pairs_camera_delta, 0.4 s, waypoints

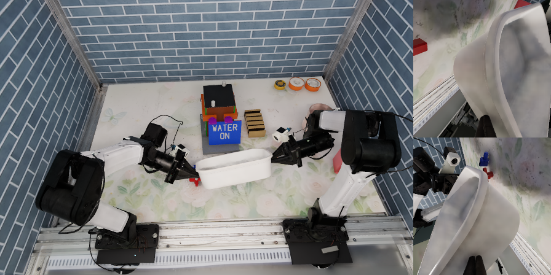R 217 74 789, -93 35 13, 34 67 66, 0. L -36 124 783, 91 38 16, 41 -76 -50, 0. Camera 836, -2 -57 -82

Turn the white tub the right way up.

R: position x=+24 y=+44 z=+3 rotation rx=+18.2 ry=-8.3 rz=-9.7 | L: position x=+32 y=+2 z=+7 rotation rx=+22.7 ry=+5.1 rz=+4.8
